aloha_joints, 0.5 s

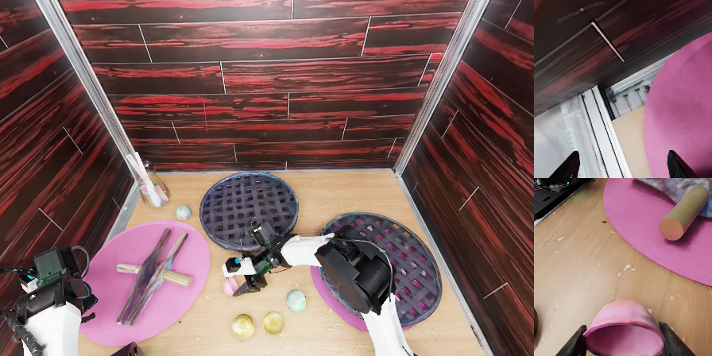R joints 43 122 70 -8 -54 -55, 231 99 31, -34 79 -52, 92 39 0, 58. L joints 35 47 44 -61 -32 -18, 98 481 160, 0 65 -76, 87 -37 -31, 70. Camera -75 -27 796, 70 3 -71, 2 -100 -3
[0.611, 0.827, 0.765, -1.063, -0.559, -0.323, 0.74, 0.746, 2.134, 1.228, -0.141, -0.937, -0.955, 0.61]

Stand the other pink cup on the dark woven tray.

[0.611, 0.827, 0.765, -1.063, -0.559, -0.323, 0.74, 0.746, 2.041, 1.274, -0.283, -0.931, -0.947, 0.60]
